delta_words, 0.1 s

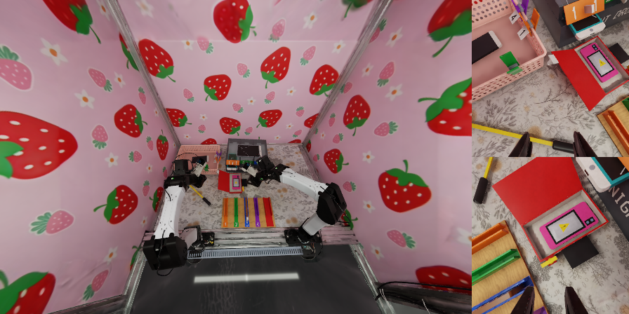R 85 748 417, -59 79 18, 47 16 87, 31. L -199 685 404, 30 77 56, 88 0 -48, 40. Camera 893, 0 77 63, 100 0 0

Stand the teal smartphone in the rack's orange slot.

R left 19 up 20 away 29 tipaway 21 ccw 12 tipleft 7 open 1 L right 0 open 1
